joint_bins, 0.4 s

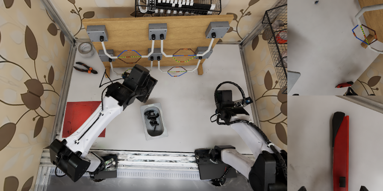R joints -2 73 33 -30 38 63, 234 -410 69, 24 -61 -75, -94 -33 -3, 55. L joints -39 95 85 -45 10 -91, 328 9 213, 34 -50 -79, 64 -49 59, 70. Camera 66 55 886, 32 -1 -95, -6 -100 -1

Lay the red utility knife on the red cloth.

128 129 129 127 128 129 151 127 129 130 126 127 127 189
